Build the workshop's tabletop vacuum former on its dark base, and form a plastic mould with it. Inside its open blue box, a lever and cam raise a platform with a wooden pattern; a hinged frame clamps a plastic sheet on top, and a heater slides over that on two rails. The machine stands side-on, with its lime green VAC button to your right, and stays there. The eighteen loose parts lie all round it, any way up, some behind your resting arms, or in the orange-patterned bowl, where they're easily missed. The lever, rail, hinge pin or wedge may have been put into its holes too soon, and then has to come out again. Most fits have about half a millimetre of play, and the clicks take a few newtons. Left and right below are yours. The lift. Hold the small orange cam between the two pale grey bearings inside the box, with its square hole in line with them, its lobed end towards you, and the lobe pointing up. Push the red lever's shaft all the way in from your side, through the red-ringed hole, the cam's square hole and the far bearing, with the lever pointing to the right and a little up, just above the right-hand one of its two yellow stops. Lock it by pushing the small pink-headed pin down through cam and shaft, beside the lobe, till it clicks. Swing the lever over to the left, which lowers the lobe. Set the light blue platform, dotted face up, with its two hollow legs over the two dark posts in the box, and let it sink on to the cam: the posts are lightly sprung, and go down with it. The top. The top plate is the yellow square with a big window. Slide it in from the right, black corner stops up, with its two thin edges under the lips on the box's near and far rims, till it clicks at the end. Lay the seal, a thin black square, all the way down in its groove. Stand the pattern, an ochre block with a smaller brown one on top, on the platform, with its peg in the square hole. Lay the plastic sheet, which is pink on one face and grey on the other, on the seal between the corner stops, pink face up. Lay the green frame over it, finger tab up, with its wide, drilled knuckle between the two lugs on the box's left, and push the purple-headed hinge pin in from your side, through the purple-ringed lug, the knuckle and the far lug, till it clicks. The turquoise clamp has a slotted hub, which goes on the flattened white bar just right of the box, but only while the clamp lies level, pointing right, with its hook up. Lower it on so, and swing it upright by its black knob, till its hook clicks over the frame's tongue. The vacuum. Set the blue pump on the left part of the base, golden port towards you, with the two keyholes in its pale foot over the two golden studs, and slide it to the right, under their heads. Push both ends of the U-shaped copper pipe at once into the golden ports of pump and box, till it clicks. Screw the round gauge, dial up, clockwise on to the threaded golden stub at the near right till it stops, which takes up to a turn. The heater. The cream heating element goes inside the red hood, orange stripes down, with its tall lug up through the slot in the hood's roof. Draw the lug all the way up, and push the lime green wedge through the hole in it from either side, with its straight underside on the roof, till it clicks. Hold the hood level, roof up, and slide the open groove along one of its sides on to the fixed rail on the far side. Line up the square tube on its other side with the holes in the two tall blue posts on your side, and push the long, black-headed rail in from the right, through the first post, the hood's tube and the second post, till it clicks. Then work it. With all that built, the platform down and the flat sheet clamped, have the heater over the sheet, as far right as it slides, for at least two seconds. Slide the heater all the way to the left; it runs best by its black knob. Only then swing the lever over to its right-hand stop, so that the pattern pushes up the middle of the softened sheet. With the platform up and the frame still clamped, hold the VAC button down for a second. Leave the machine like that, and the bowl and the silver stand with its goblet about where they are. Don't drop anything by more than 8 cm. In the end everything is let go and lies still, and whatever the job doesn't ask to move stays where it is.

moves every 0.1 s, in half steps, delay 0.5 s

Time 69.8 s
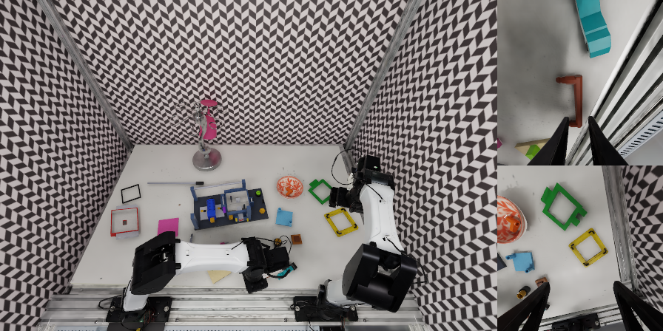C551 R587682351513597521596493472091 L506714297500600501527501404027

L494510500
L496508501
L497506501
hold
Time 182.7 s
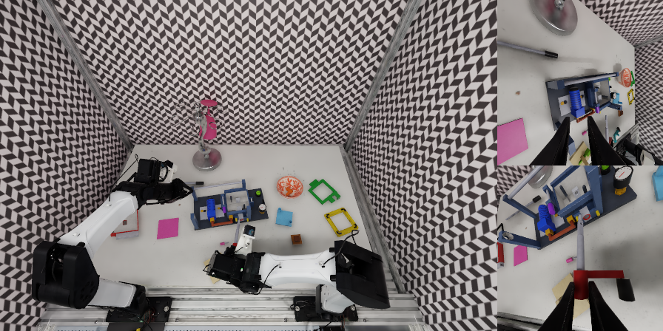C551 R488701321486578561594530483021 L444680367548576544585447499024

R549504498512482428490 L426488443488528555500
R547504499512480428490 L431484443487530550500
R544504500510480427490 L433482443484530547500
R544514500510480427490 L450484460488522536500
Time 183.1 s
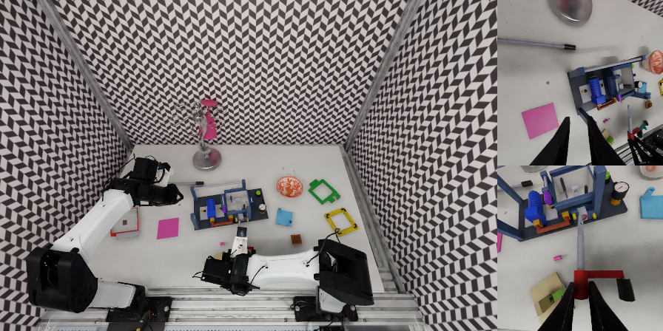C551 R490704321501578563600505492021 L435681361532587538595469491024

R542522502511480430490 L466488476493514525500
R537528509511486444490 L479490487497508516500
R533524515509492461490 L485490495501504511500
R528518518507496473490 L488488498501504509500
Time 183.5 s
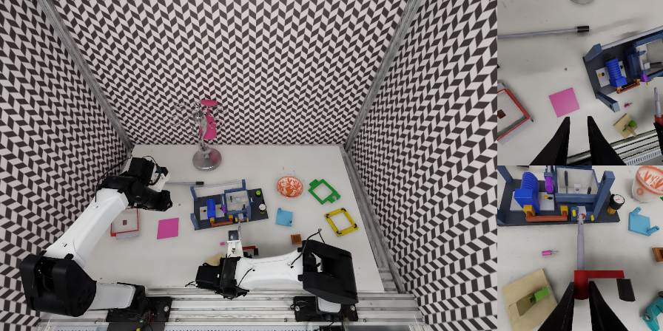C551 R492706320514574566598480501021 L427680353516594529597490480024

R525516519507498479490 L489488501502502507500
R528518516507500479490 L493488502502502505500
R532514517506500477490 L495490502
R530508517505500479490 L497496501
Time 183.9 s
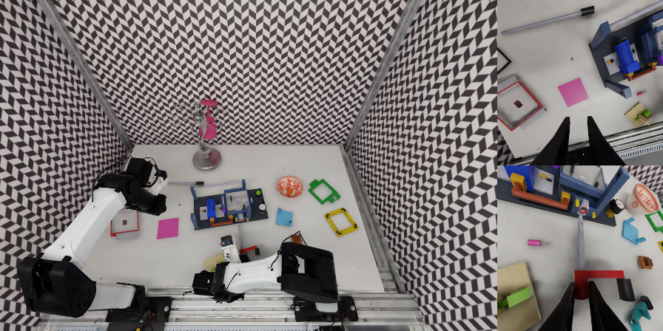C551 R495711319525568569591459509021 L423680349509597524596498474024

R530504519505500479490
R531504519505500479490
R531504519505500479490
R530504519505500479490
